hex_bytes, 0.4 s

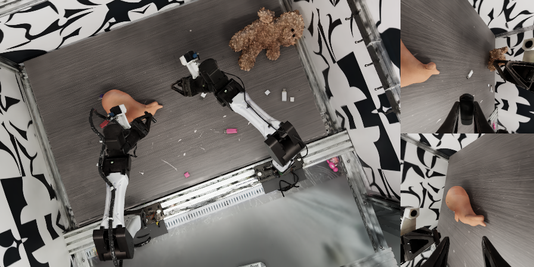R -89 1211 240, -86 51 8, 50 77 40, 41. L -196 1223 122, 48 53 70, 55 -80 23, 17. Camera 1389, 0 100 5, 100 0 0

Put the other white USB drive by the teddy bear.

7FF9DD85B4757CAB9F8B68B557B74BAEF9273A7E2C
